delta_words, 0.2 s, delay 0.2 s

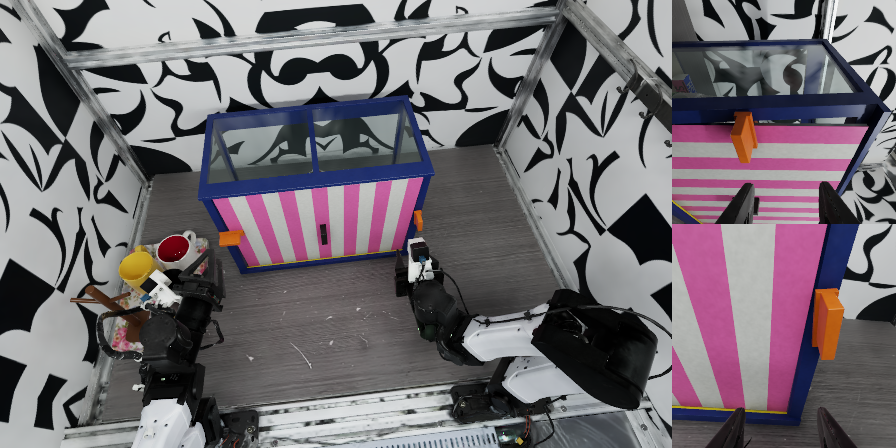R 147 742 414, -11 16 98, 99 -11 13, 48. L -266 652 353, 15 -5 99, 0 -100 -5, 40. Camera 889, -2 83 56, 100 3 0

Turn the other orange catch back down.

R right 29 up 44 away 14 tipaway 12 tipright 1 open 1 L left 3 up 11 away 2 tipaway 0 open 1
